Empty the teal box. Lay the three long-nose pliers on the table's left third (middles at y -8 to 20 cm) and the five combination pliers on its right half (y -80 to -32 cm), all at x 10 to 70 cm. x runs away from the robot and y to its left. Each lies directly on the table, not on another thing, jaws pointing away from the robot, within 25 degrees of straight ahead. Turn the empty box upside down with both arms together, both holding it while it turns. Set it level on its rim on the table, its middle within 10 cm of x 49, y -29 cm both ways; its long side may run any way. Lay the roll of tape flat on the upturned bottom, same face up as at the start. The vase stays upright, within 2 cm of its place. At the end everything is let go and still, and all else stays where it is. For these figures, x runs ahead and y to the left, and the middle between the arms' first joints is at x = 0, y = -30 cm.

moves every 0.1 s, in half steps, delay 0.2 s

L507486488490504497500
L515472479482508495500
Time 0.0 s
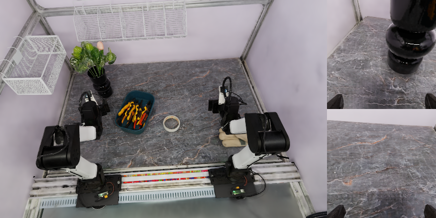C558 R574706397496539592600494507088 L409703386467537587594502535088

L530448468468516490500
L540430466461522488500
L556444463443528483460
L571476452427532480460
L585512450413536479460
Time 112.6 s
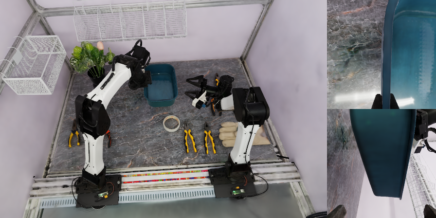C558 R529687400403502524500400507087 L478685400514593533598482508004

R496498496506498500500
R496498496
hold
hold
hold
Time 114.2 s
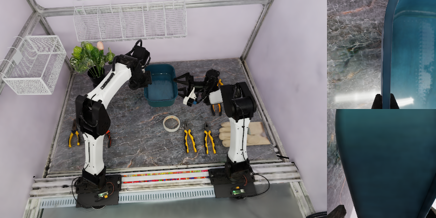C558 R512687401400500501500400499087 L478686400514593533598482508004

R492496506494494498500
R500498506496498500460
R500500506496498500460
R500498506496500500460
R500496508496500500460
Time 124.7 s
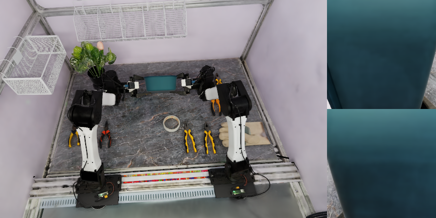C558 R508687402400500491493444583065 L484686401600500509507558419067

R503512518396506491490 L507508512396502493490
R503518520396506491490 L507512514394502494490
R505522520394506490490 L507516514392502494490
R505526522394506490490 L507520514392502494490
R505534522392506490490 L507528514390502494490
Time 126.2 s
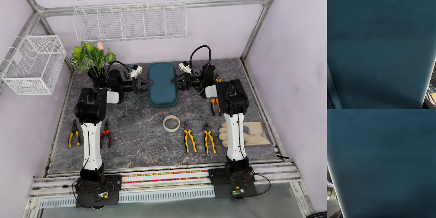C558 R510691409400500491498595531065 L486693407600501507503405468067

R505588524456504496490 L509572524456498498490
R503572516474504497490 L505556516474498499514
R501554510484504497490 L501540510484498499510
R502540506490504499490 L494526508490492499518
R502534504490502499490 L473522513500484500508
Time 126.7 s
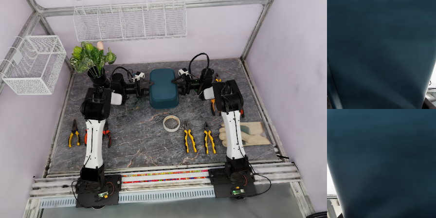C558 R511701413400500492500600501065 L488702410600501506501400501072

R504536502490500497490 L441522519506468502505
R504538502488500497490 L421520522508454502500
R506534500488500497490 L407504525512444503500
R508518502492500500490 L398490533518440503500
R506506502 L408480535522446503500
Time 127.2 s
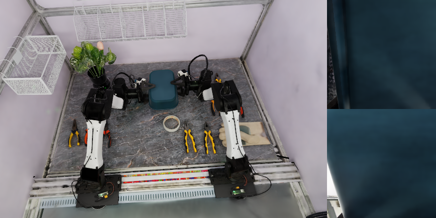C558 R510704413400500493500600499065 L488707406599502512501401512085

L420480534522456503500
L442480531522468503500
L456480528522478503500
L463480524520482503500
L465480522520486505500
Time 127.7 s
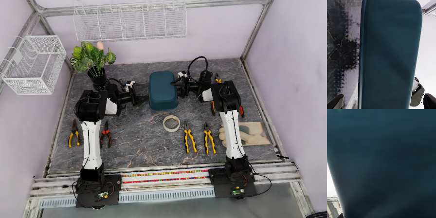C558 R510705413400500493500600496065 L478708407594503533499401511085

L465482520518486505500
L465484518518488505500
L469486516516488505500
L479492511512492503500
L492498504508498502500
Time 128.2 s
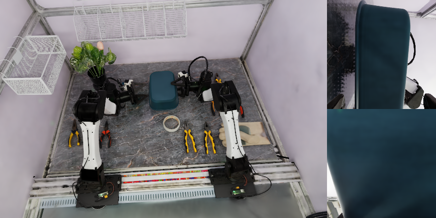C558 R511705413400500492500600496065 L475706409593502538500400507085

hold
hold
hold
R500502500500502498490 L502502496493500510460
L502504492489500521460
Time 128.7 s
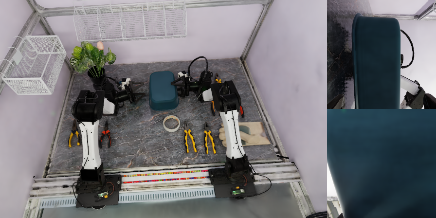C558 R511705413400500492500600496065 L473705410591502540501400502085

R498506500500500492490 L502492492480500539460
R496504500501500490490 L504482494471500553460
R496500498501500486490 L512488495462500566464
R494486500507500484490 L522500493456500574486
R494488500507502482490 L541530480446500579500
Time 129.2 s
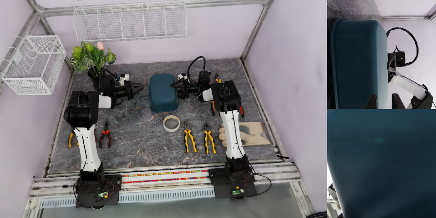C558 R511710413400503492504600494065 L472698412589518542518402504007

R494490494507500480490 L552548471439500585500
R495490488505498482490 L554560463442498581500
R495494486499500484490 L548574462446498575500
R495496484497500488490 L526616461447494561500
R495498484495500490490 L506644464447492551500
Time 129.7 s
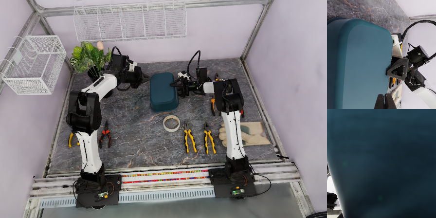C558 R511711416401513494513599500065 L484688415574555538554417515000

R495498486494500492490 L490638465456492538500
R495500488494502492490 L485608477469494524500
R493500488495502488514 L489572485481496513500
R491502487495502484510 L495552490486498507500
R489502489495504480515 L497550490486498505500
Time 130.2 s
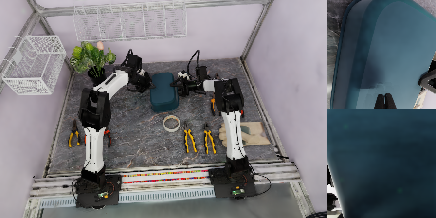C558 R511710415401515493515599501065 L488702412558577527571436529000

R490488491499502484505 L499548488486498505500
R498482494499506484508 L501548488486500505500
R506482496499508484505 L501548488486500505500
R520480499499512480505 L499548488486500503500
R532482500499516480500 L499542488486498503500
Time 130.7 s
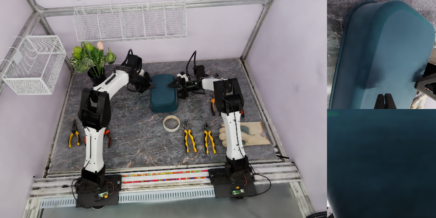C558 R509713414404528497528596498084 L487703412556578528572437529000

R546484500499516482500 L499528490490498501500
R556486501499514486500 L499516490492500502500
R562484505501514490500 L496512492492498502500
R564482505500514494500 L496506492494498504500
R554478503500510498500 L496480492494498502500
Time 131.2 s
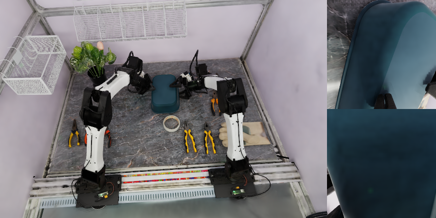C558 R515713414409542504541591494087 L487707411556579525572438531000

R544476500502508502500 L496454496
R524478497 L498454498
R512478495 L502458502
R504476498504500506500 L502472502
R502476498504500506500 L502478502
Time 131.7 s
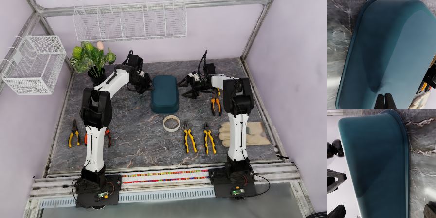C558 R524713415411545510544589490087 L487705410555581522573441534000

R502476498504498506500 L504476506
R502474498504498506500 L504476508506500498500
R500476500504498506500 L503476510506500498500
R498480498 L504478508506500498500
R498488498 L504484504
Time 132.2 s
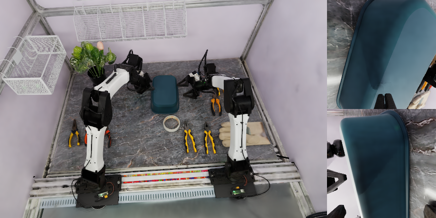C558 R524712415411545511544589491087 L486704410554581521573442535000

R500496498 L502492500
L502494500
L502494500
R500504498 L502494500
R498504498 L502494500
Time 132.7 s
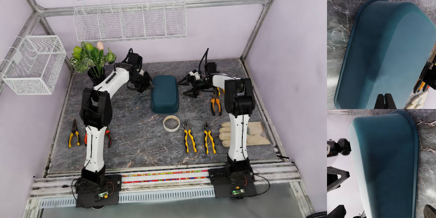C558 R524710415410543510542590492087 L487703411555581522573441534000

R498504500 L502494500
R498504500 L500494500
L500494500
L500494500
L500494500
L500494500
R509484490 L493480486
R517468481 L483468471
R526444455505496488500 L459458446506504506540
R533422438513492479500 L438454431511506513540
R532424420524484461500 L414466413521514523525
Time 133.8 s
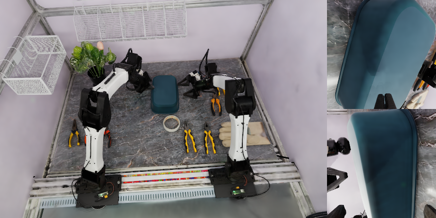C558 R525709413410543510542590491087 L486700408555581523573441534007

R531446409531478446500 L390478412528516534500
R531474401531476436500 L378488412532520540500
R531494398530474427500 L378490416534522542500
R525504397530472425500 L380492416536524544500
R525506403532470426500 L380494416536526546500
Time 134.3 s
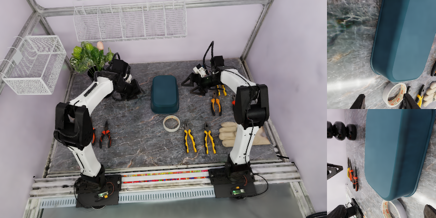C558 R530693400421560512561578513087 L469692388545584530583449521040

R519514411534468426460 L392496422532524544500
R512522417536466428460 L401496433528524540500
R498538426536464430462 L423502448520520533500
R489546433536462432482 L438510457513518529500
R481552451535464440491 L463516474503514520500
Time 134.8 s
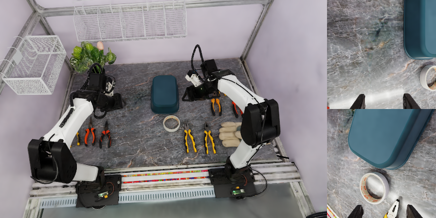C558 R528691381446583514579543544044 L448687371529584545594467501040

R478552467535468448500 L479520485497510512500
R483542487532476462500 L488522493494506508500
R486530499528482469500 L492522494494504504500
R495514512521490481500 L492522494494502504500
R501506516515496487500 L492522494492502504500
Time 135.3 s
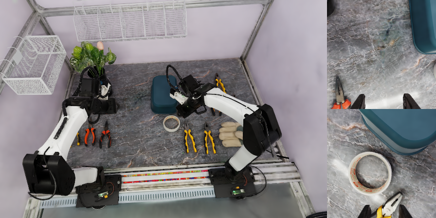C558 R521701368469593518572511568030 L443686368524583549597475494040

R507506514511500491500 L494518496494500502500
R509508511507502490500 L496512498
R508508506504500492500 L498512498
R508508504504500492500 L500508500
R506506502502500494500 L500506500
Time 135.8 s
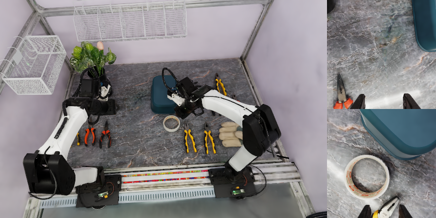C558 R520701369472593523570504571030 L442687367524585548597477493040

R504506502
R502504500
R500504500
R498504500
R498504500
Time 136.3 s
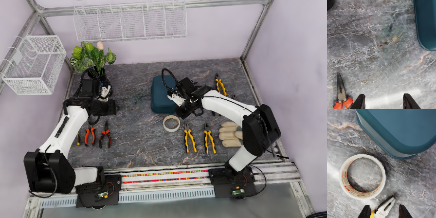C558 R521701369474593525570501571030 L442688367524585547597477494040

R498504500
hold
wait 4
R494520506
R489540513
R483566519
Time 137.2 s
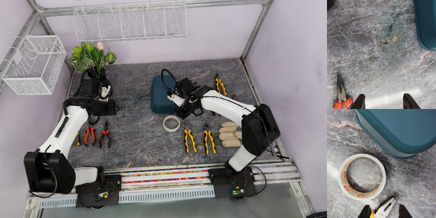C558 R521702369474594524570501571030 L442689367524585547597477494040

R483584521
R483576517
R485560517
R485544517506502504500
R487538515506502504500
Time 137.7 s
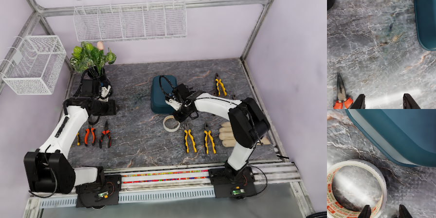C558 R519716371477595522570501572030 L442689367524585547597477494040

R491528512504502504500
R496516504
R498506504
hold
hold
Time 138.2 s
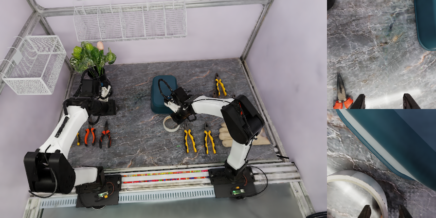C558 R517722373475594524570500572030 L442689367524585547597477494040

R504504498
R504504498
hold
hold
hold
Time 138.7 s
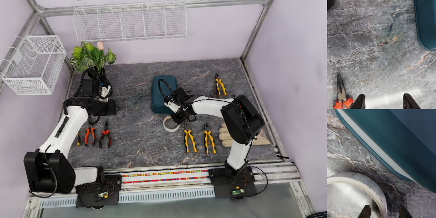C558 R517722373475594524570500571030 L442689367524585547597477494040

R502500500500500500470
R502500500500500500470
R502498500500500500488
R502498500500500500492
R500500498500500500492
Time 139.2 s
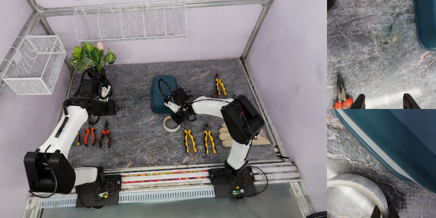C558 R517722373475594524570501571009 L442689367524585547597477494040

R500500498500500500492
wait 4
R502476500
R502454500
R500412504
R491372514
R482350535506500504492
R484354539506500502492
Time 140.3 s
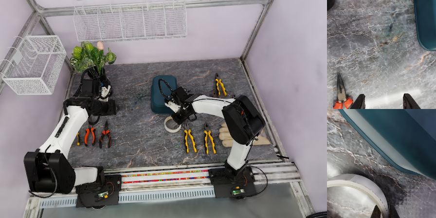C558 R518719372476595522570501571009 L442688367524585547597477494040

R493392528
R501428516496498496492
R508468502492498494492
R508494496492498492492
R506502496494496494492
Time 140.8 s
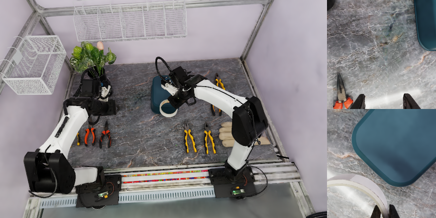C558 R513695381472592528571500570009 L442688367524585547597477494040

R502498500496496496492
R498494504
R496492508
R496492508
R498494504
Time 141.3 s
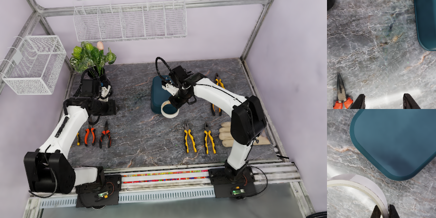C558 R514695379475594524571501571009 L442688367524585547597477494040

hold
hold
hold
hold
hold
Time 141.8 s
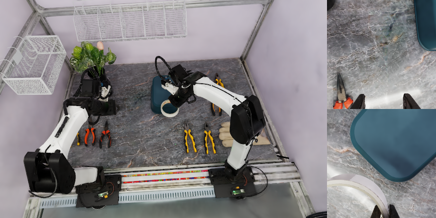C558 R514695380475594524570500571009 L442688367524585547597477494040

R495498522500504502492
R494498542500508502492
R490498576500514502492
R489502592500518500492
R486504611498522500492
R488504622498526500492
R492520618496524498492
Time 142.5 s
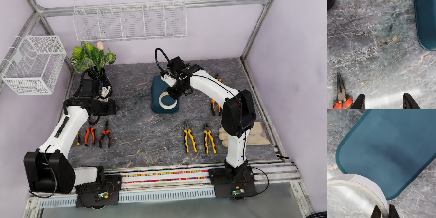C558 R512694394475593527574500567009 L442688367524585547597477494040

R497536604494522496492
R503556564492514496492
R504566534492510494492
R508560506492506496492
R504546504
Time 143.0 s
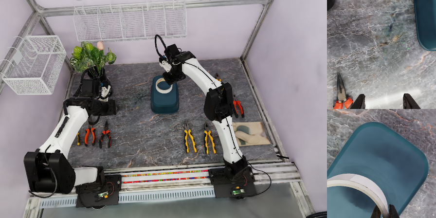C558 R508699417477593530581501558009 L442688367524585547597477494040

R502532502
R500522502
R498512504502504500520
R498508504502504500520
R500508502502504498516
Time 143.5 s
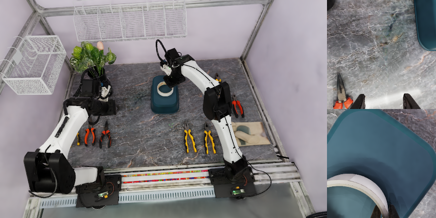C558 R510705417479594527582501557010 L442689367524585547597477494040

R502510500
R502508500
R502504498
hold
R498498500
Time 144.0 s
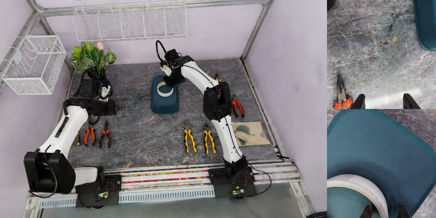C558 R510706418480594528583501556027 L442689367524585547597477494040

R500472498
R500448496
R519420483500502502500
R538408470500506500500
R585426436496516500500
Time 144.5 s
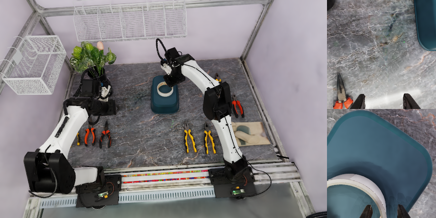C558 R510702419480593530583500555027 L442689367524585547597477494040

R619424416500524500500
R634422419506528502500
R621418444516530507500
R586436468518522507500
R561460475512516505500
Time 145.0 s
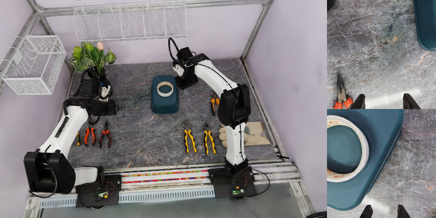C558 R528692404485595528589501546027 L442689367524585547597477494040

R533476490508510504500
R512484497506504502500
R504482500506502502500
R502480500506500502500
R504482500
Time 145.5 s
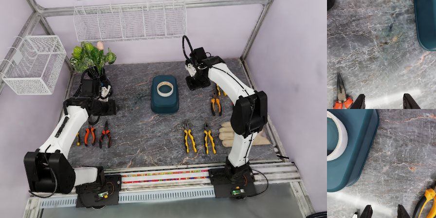C558 R538688400486593533593500537027 L442689367524585547597477494040

R504482500
R502482498
R502486498
R500492500
hold
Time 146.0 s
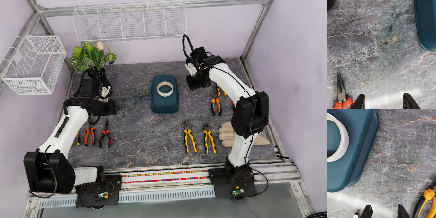C558 R538686400486593535593500537027 L442689367524585547597477494040

hold
hold
hold
hold
hold
